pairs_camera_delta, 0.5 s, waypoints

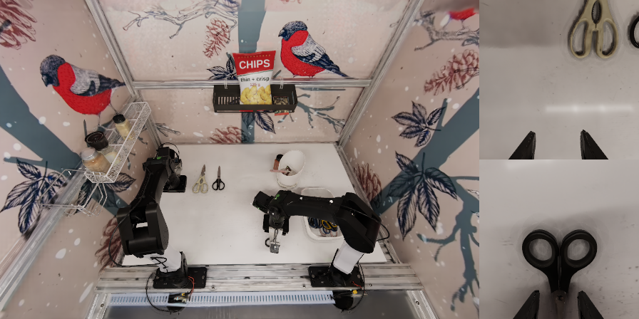R 149 319 849, 3 70 71, -98 -11 14, 32. L -271 138 869, 1 49 87, 100 0 0, 37. Camera 883, 0 -65 -76

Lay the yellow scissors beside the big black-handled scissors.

R: position x=+15 y=-40 z=-38 rotation rx=+3.7 ry=+15.5 rz=+17.4 grip=+1 | L: position x=+0 y=+1 z=+0 rotation rx=+0.5 ry=-0.3 rz=-0.2 grip=+1
